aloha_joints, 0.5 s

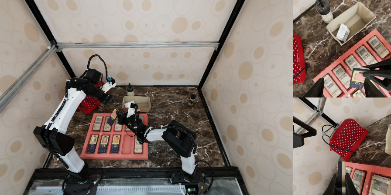R joints 55 110 55 50 10 51, 331 118 182, 71 70 -9, 41 -50 -76, 14. L joints -14 100 111 -74 12 22, 378 170 269, 37 -31 -88, -64 -77 0, 64. Camera -129 -55 885, 64 -1 -77, -1 -100 0
[-0.247, 1.748, 1.929, -1.295, 0.207, 0.388, 0.68, 0.967, 1.912, 0.961, 0.865, 0.176, 0.882, 0.15]

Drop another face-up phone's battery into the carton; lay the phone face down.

[-0.247, 1.748, 1.929, -1.295, 0.207, 0.388, 0.68, 1.019, 1.852, 0.943, 0.917, 0.141, -0.090, 0.00]
